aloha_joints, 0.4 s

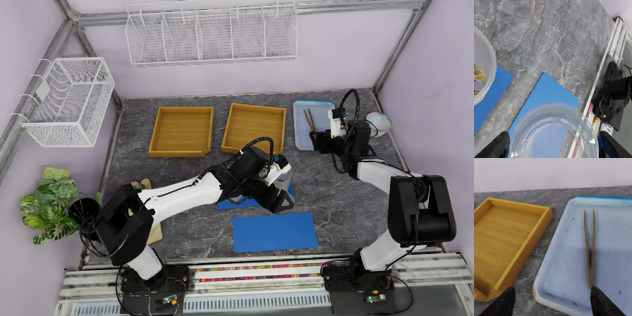R joints 1 94 48 18 -19 3, 453 -237 121, 82 34 -46, 28 -94 -21, 64. L joints -52 93 63 -19 27 -17, 201 -79 135, -1 -74 -67, -71 -47 53, 71. Camera -126 38 888, 53 2 -85, 0 -100 -2
[-0.915, 1.626, 1.106, -0.324, 0.472, -0.297, 0.78, 0.025, 1.639, 0.829, 0.310, -0.335, 0.058, 0.70]

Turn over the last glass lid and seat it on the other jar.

[-0.737, 1.615, 1.234, -0.359, 0.800, -0.584, 0.67, -0.001, 1.363, 0.638, 0.447, -0.513, 0.183, 0.84]
